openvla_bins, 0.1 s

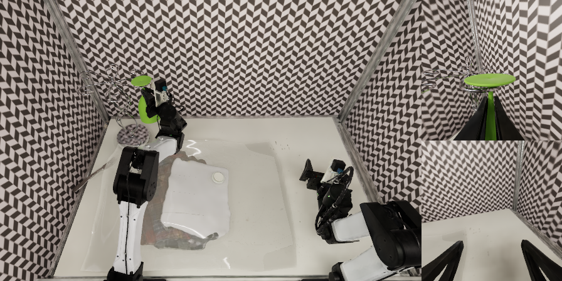R 393 87 865, 18 -73 66, 98 19 -7, 96. L -239 -180 902, -69 -69 24, 68 -50 53, 9. Camera 878, 0 -63 -78

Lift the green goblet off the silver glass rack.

128 128 128 128 128 128 255 128 129 127 128 128 128 0
